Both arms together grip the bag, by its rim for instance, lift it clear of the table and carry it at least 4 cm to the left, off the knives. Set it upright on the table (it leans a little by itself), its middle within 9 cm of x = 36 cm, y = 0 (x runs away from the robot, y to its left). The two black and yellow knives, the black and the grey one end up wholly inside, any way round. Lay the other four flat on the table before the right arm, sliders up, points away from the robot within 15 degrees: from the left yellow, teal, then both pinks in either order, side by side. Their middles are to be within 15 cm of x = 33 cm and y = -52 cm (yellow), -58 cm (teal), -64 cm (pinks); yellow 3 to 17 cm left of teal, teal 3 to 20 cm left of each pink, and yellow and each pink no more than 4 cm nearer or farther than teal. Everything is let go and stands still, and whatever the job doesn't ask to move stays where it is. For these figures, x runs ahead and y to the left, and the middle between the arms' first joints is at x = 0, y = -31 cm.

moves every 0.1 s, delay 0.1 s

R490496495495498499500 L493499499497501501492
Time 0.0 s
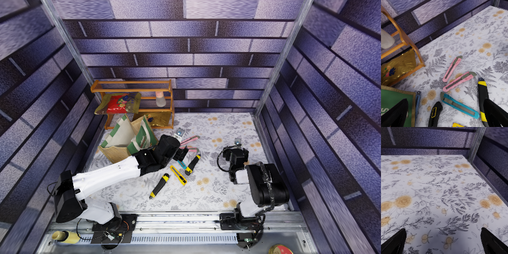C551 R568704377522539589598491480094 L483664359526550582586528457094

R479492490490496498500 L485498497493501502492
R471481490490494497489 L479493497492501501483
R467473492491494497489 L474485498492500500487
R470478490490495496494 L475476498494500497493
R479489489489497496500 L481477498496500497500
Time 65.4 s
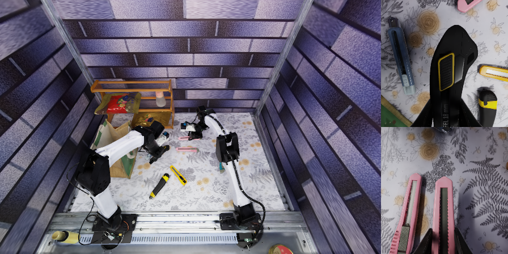C551 R495712399445583490488503599028 L452701361509599514582501442031

hold
hold
hold
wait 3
R507498501501504498490 L492490495499499502490
R513496502503508496490 L483478491499498504490
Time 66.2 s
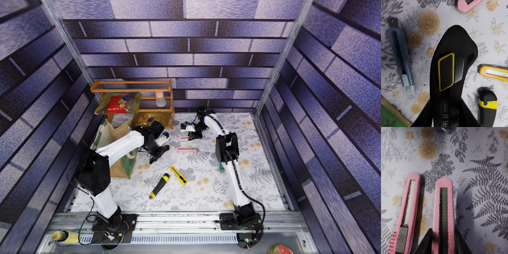C551 R495712399445583491488503599028 L452701361509599514582501442031

R512495502503508496490 L484478491499498503490
R516484504505510495490 L481467492502498502490
R519474507507513495490 L478459493504497502490
R524474503506515494490 L476451493505497502490
R521477504506513495490 L481459494505498501490
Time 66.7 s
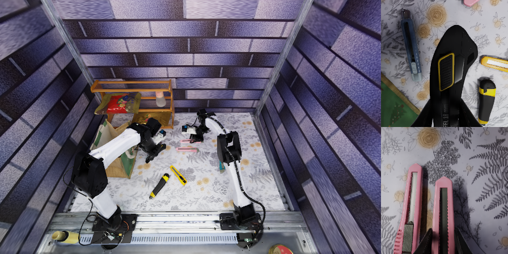C551 R500714396449586492497507600028 L447691360506599515584503445031

R522480504505513495490 L480461492504498502490
R523484502504514495490 L479462491503498502490
R526485498503516494490 L476456492504498502490
R521484501504514495490 L480463493504499501490
R521481503505514496490 L480462492505499501490
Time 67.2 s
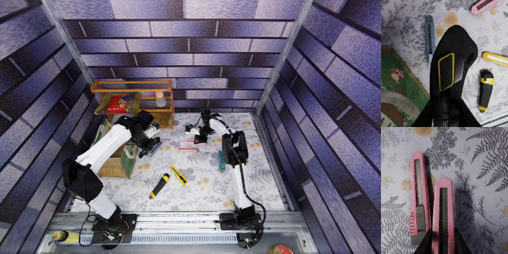C551 R507712392454589497511509599028 L441676360505598521586506449031

R522481503505515496490 L480461491504499501490
R526483498503517495490 L478456492505498501490
R522484501504514495490 L482464492505498501490
R521484501505514496490 L482464491505498501490
R522485500505514496490 L481462491505499501490
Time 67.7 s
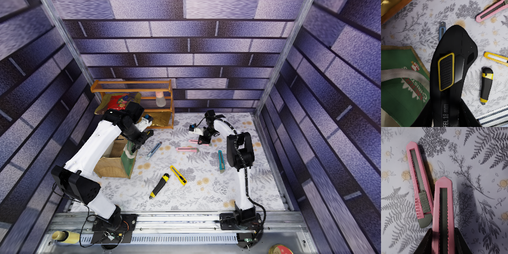C551 R513710390458590504526509596028 L435662359504596526587509452031

R526486497504516495490 L478455494507498500490
R522485502505514496490 L482466495506498501490
R523484502506515496490 L482470496506499500490
R525486500506517496490 L481469498508499500490
R527487497505517496490 L480465501510498499490
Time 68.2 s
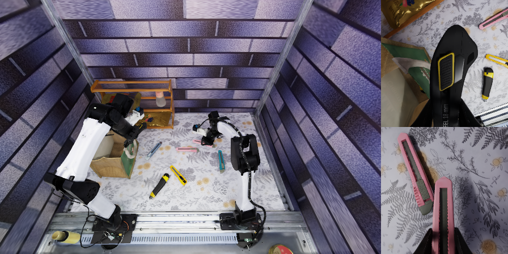C551 R519709387461592508539508592028 L429650360504594535589512456031

R531486498506520496490 L475470502512498498490
R534486498507523496490 L470478501511498498490
R537488495507525495490 L462486500511498499490
R539489495508526496490 L462490501513499498490
R539489497509527496490 L465496501513500499490
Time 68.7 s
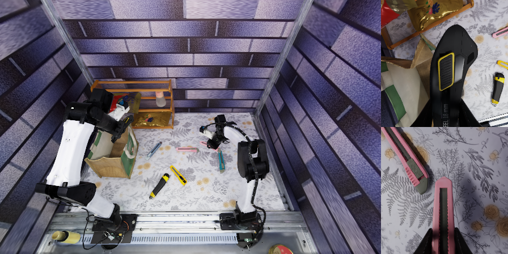C551 R530708382468593517560506580028 L414643360501589545592516465031

R539491497509527497490 L467500503513501500490
R539491498510527497490 L474508506511502501490
R539492498510527498490 L479515508508502502490
R539492498511527498490 L488524509506503502490
R539492498512527498490 L492529511505503502490
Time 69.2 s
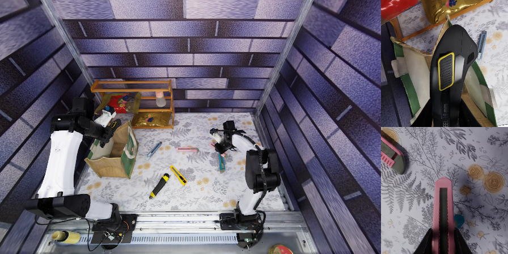C551 R543708376477593528580502559028 L401651359498588548593519470031

R539492498513526499490 L494531510505502502490
R539492498513526500490 L493530511505502502490
R539492499514526500490 L492529511505501503490
R539493499514526500490 L491530511505501503490
R538493498514525501490 L491531511504501503490
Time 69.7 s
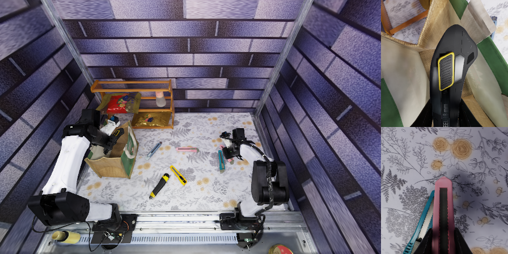C551 R556710370485591540594501534028 L399669359497590543593518467031

R539493498515525501490 L490532510503501503490
R538495498515522501490 L490533511502501503490
R537496499514519501490 L490536512501500503490
R536496500514517500490 L490538512499500503490
R530500502512512500490 L489541511498499503490
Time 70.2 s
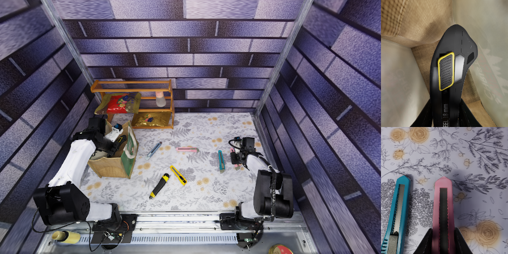C551 R570713364494587549600503508028 L397686361496592538592518466031

R523503503511508499490 L489541511498499503490
R519505505510505498490 L489540509499498503490
R514509504508504497490 L490538508499498503490
R510513503505503497490 L491535506499498503490
R506512502504502497490 L492530503499498502490
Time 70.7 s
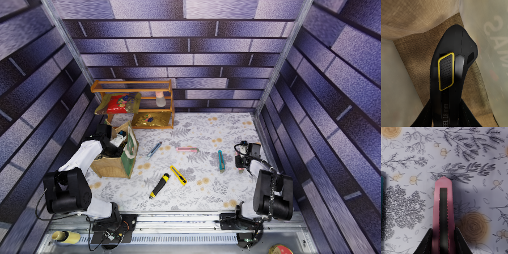C551 R574719362495585552600504503028 L394702362493595531593517467031

R506508502503502498490 L494527499498498501490
R506502503504502497514 L495517499499498501514
R506500503504502497514 L496509500500499501514
R506500502504502497513 L497504500501499500513
R506500501503502497500 L498503499
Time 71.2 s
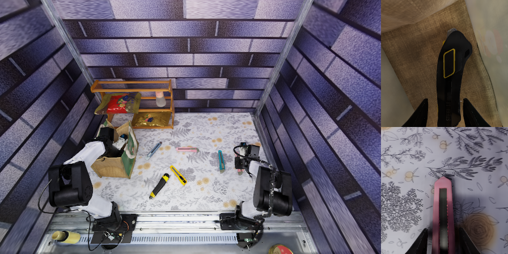C551 R574720363495585552600504503041 L393707362493595529593517467044

R506500501503502498500 L498504498
R506500501503502498500 L498504497
R504494495499502499500 L502493492499501499500
R501488490496501500500 L507482488498502497500
R502470496499501499500 L510461488501503497500
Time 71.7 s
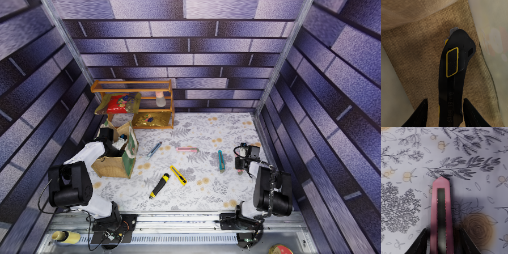C551 R575721361495585552600504503041 L393707360493596527593516467044

R505452505503501498500 L512442491505504497500
R505457509505501497500 L513435495508504497500
R504474504502501498500 L514440493507504497500
R502494496 L513454490504503497500
R501499495497501499500 L514458489503503497500
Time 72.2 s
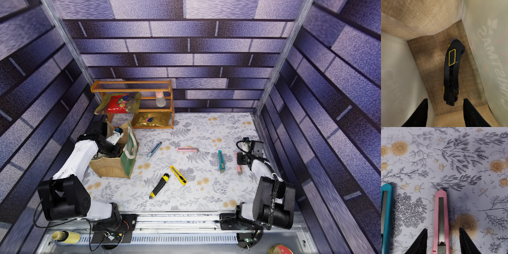C551 R575709363496583556600503503041 L394687360493593537593519468044

R502497498 L515457489504503497500
R503496500 L514455490505503497500
R502495501 L513458494505502497500
R502494502 L512464496505502496500
R501494502 L511471498504501496500
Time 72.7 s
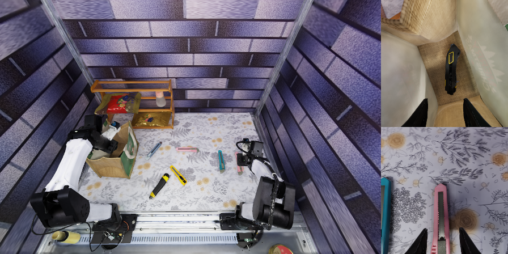C551 R576710362497584554600502502041 L397672359495590542592521467044

R500496502 L510476498504501497500
R500497501 L509478498504501497500
L509480499504501497500
L508481499504501497500
L508481500504501498500
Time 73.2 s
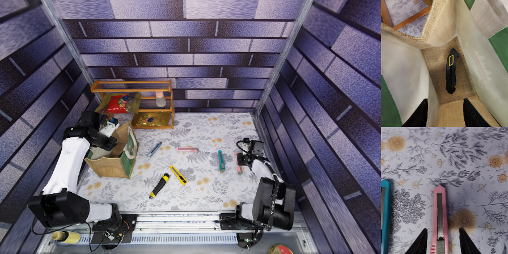C551 R576709363498584554600501501041 L397667359495589545592521468044

L508481500504502498500
L509481500504502498500
L508485499503501498500
L508488499503501498500
L507491499502501498500
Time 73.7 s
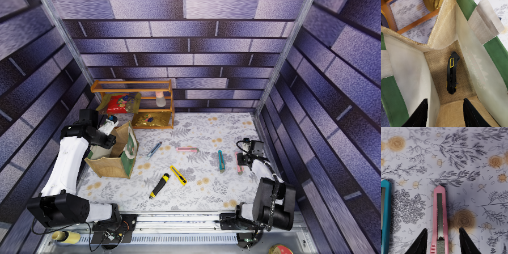C551 R576709363498584554600501501041 L398664359495589546592521468044

L506491499502501498500
L506491499502501498500
L506491499502501498500
L506492500502501498500
L504494499
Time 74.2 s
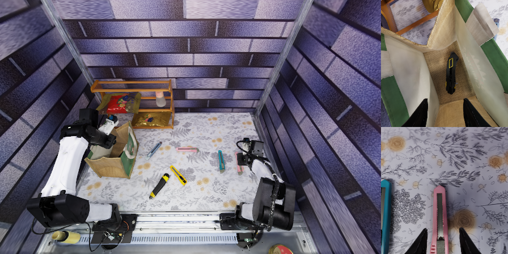C551 R576709363498584554600501501041 L399662359497588547592521468044

L502496499
L501498499
hold
hold
hold
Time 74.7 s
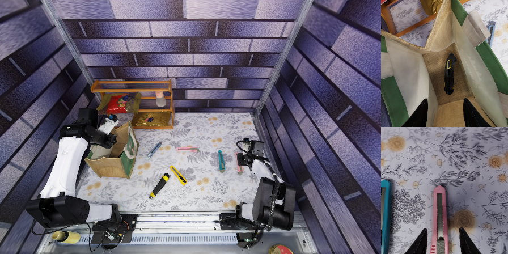C551 R576709363498584554600501501041 L400662359498588548593520468044

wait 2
R494501500497497497500 L503492495499500500500
R489502500495495495500 L506483490498500499500
R479501501492490492500 L513477487
R472503501490487490500 L518478484
R468506500488485489500 L524493479496500500500
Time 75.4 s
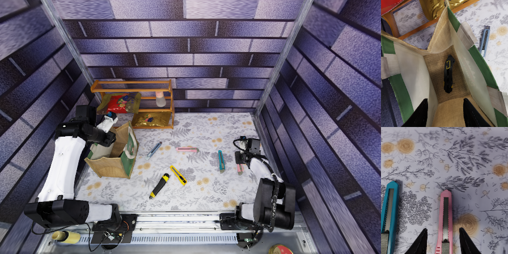C551 R570705366498584554599495511041 L404654357500587550592520467044

R468509499486485488500 L525504476494500501500
R470511497486485488505 L525511473493499502500
R470510497486485488505 L524516472492498503500
R471510497486484489500 L524519473491497503500
R471509498486484489500 L523519473491497503500
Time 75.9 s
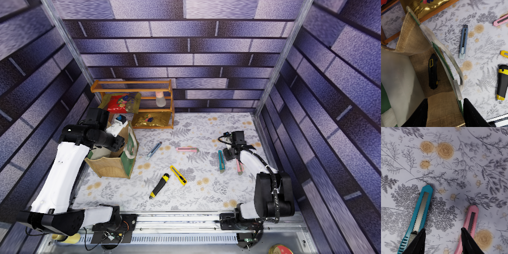C551 R554704369496589545592486536045 L419654348504589546590517460044

R471509498487483489500 L523518474492496503500
R471510496487483489500 L523518474492496503500
R471510495486482489500 L523517475493496503500
R471510496486482489500 L523517476493496503500
R471510496486482489506 L523519479494496502500
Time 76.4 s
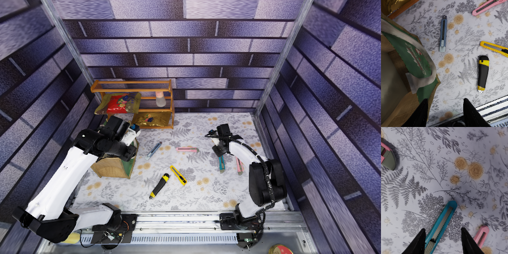C551 R539702374495593536579482558045 L433658338507592538588513455044

R471510495486481489506 L523521481495496502500
R472511494486481489500 L519528486495496501500
R472511494486481489500 L517532490496496501500
R473511493485480489500 L514537495497496501506
R473512493485480489500 L514539497497498500506
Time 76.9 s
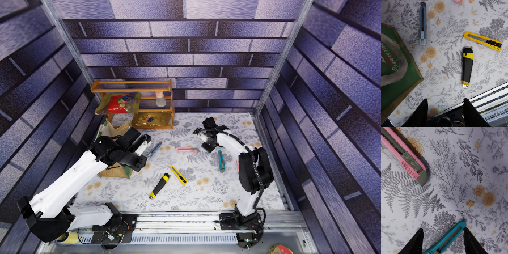C551 R524701378495596527560481578051 L443668330508595530588508453047

R473512492485480490500 L513540497498499500506
R473512491485480490500 L514540496498500499500
R473514491485479491505 L516540495498500499505
R473515492485479491505 L516540495497501498500
R474520491485478492500 L516541495497501498505
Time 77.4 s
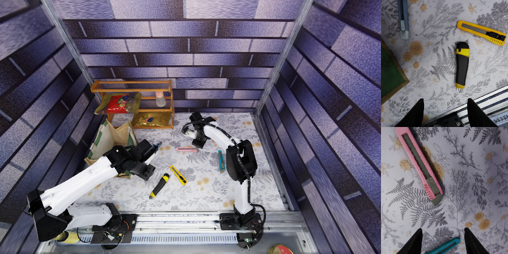C551 R509699382496598520537483591056 L448684326508597525587505451055

R474524491484478492500 L516542495496501499500
R477528490484479493500 L517541495496501499500
R480530489485481493500 L515538496497501499500
R486529487486484493500 L512533497497500500500
R491525487488487494500 L507528497497500501506
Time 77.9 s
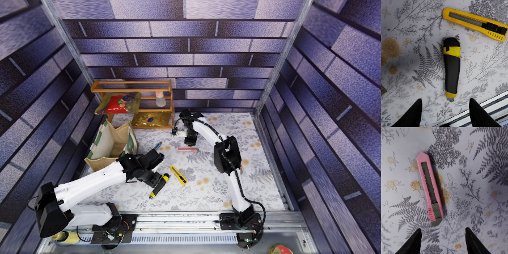C551 R497703386496599512514488598056 L454697323511597520586501449058

R494521488490491495500 L504524496497500502506
R497520488491493496500 L499523495497500503500
R498519488491495496500 L498520494497500504500
R498520488491495496500 L496519495497500505500
R498521489491496496500 L496519495497501505500
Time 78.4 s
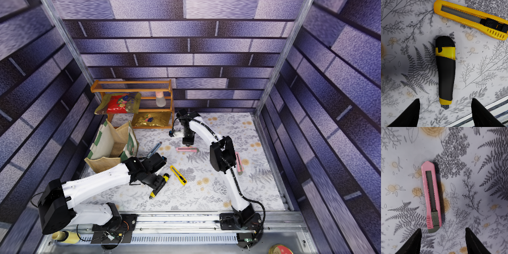C551 R494704387495599511506489599056 L456702322512598518586499449064

R498521488492496496500 L495519494497500505500
R498521488492496496500 L494519494497500505500
R499520488492497496500 L494517494497500505500
R500520488492497496500 L494514496498500504500
R502520487491498496500 L494512497498500504500
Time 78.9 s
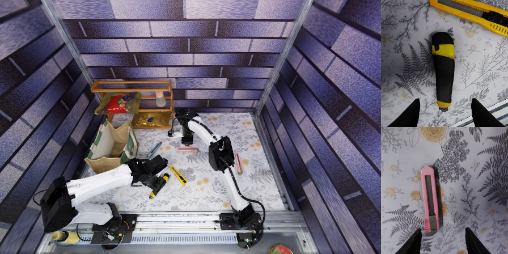C551 R492705388495599511502489599056 L456705321511598516586499448064

R503520486491499495500 L494511497498500504500
R503519486492499496500 L494510497498500504500
R503519486492499496500 L493510497498500505500
R503517487492499496500 L494509497499500504500
R503514489494499497500 L496505498
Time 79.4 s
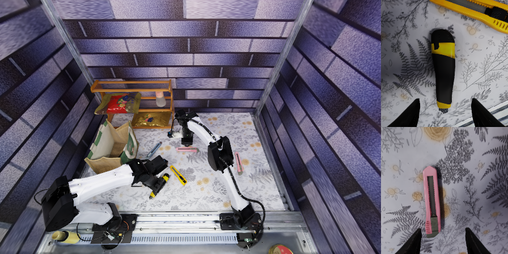C551 R493708386497600506501494600056 L455707320509599514585500448064

R502509493496500498500 L497502499
R501501498
R500498500
R500498501
R500498501
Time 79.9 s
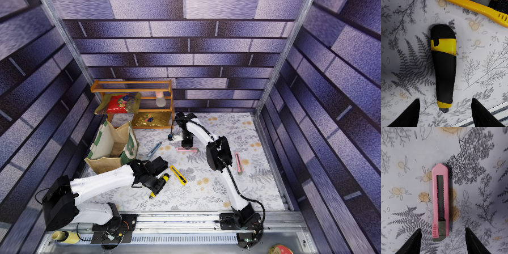C551 R493710384499600503501497600056 L455708320508599514585500448064

R500498501
R500498501
R500498501
R500498501
R500498501
R500498501
R500498501
R500498501
R500498501
R500498501
R500498501
R500498501
R500498501
R497508500500500499500 L506510505501500498500
R494518499499500499500 L511520510502500496500
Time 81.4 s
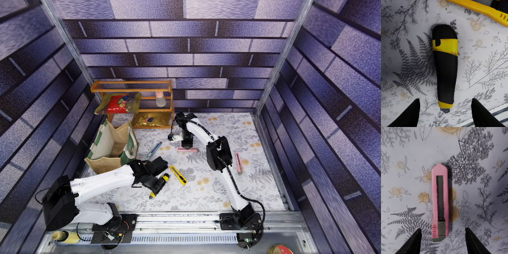C551 R493710385499600503501497600056 L455708320508599515585501448064

R495526498497500498500 L509527508502500497500
R497534497495500497500 L507529505500501499500
R499535497495500496500 L504523503
R500534497495500496500 L503518502500501500500
R500526496495500497500 L502513500
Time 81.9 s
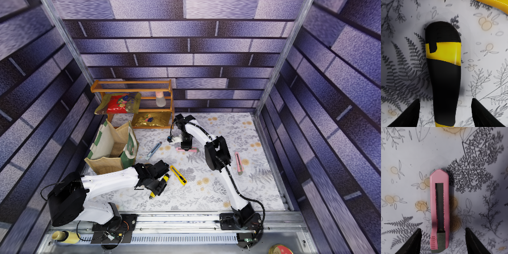C551 R492717384500600501500499600056 L456718321509599515586500448064

R500521497496500497500 L500511500499501501500
R500517497497500497494 L500507500499501501493
R500514497497500498494 L500506500499501501493
R499512498 L500504500
R499511498 L500504500
